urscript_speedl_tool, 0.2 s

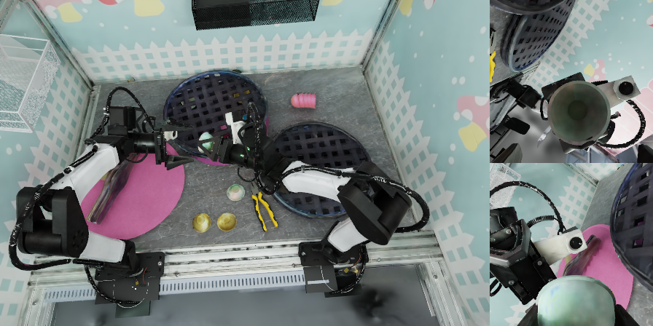R -121 698 420, -88 21 43, 39 83 39, 57. L -172 683 415, 98 17 6, 10 -80 59, 90. Camera 899, -2 89 46, 100 2 0

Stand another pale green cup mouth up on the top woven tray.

speedl(in_tool([-0.005, 0.008, 0.002, -0.05, -0.01, 0.02]), a=5) # right
rq_move(132) # right
speedl(in_tool([0.001, 0.019, 0.025, -0.03, 0.10, 0.05]), a=5) # left
rq_move(4) # left
